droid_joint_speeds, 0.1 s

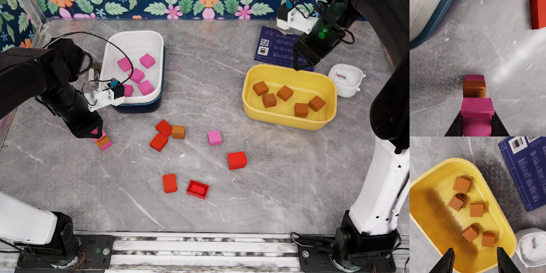R joints 7 116 113 -76 -9 -39, 421 -236 160, 15 17 -97, 72 -69 -1, 49. L joints -3 87 60 -59 5 46, 267 273 79, 5 -9 -99, -77 -64 2, 31. Camera -90 -6 701, 48 1 -88, 1 -100 -1

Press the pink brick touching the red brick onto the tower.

[0.00, 0.00, 0.00, 0.00, 0.00, 0.00, 0.47, 0.00, 0.02, 0.01, 0.01, 0.00, 0.00, 1.00]
